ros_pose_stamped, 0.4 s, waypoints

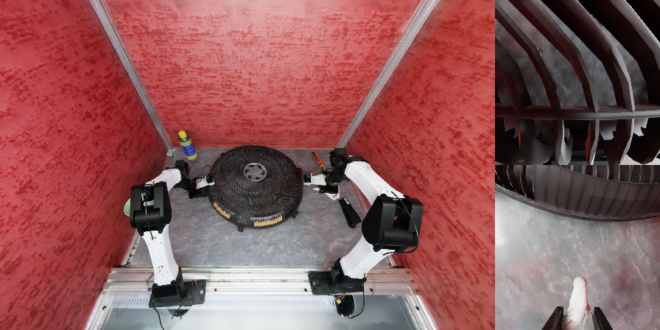R 363 -340 115, 15 6 -99, 96 -23 13, 20. L 431 252 15, 10 -50 -86, -98 -21 1, 27. Camera -25 52 797, 63 -4 -77, -6 -100 1
right_pose: {position: {x: 0.3632, y: -0.3403, z: 0.1146}, orientation: {x: 0.781, y: 0.620, z: 0.075, w: 0.023}}
right_gripper: {position: 0.0203}
left_pose: {position: {x: 0.4306, y: 0.2516, z: 0.0146}, orientation: {x: 0.751, y: -0.606, z: 0.201, w: 0.169}}
left_gripper: {position: 0.0268}

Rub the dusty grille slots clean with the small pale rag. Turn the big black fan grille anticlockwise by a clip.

right_pose: {position: {x: 0.3625, y: -0.3762, z: 0.1034}, orientation: {x: 0.788, y: 0.615, z: 0.022, w: 0.021}}
right_gripper: {position: 0.0000}
left_pose: {position: {x: 0.4297, y: 0.2516, z: 0.0117}, orientation: {x: 0.752, y: -0.607, z: 0.193, w: 0.168}}
left_gripper: {position: 0.0098}
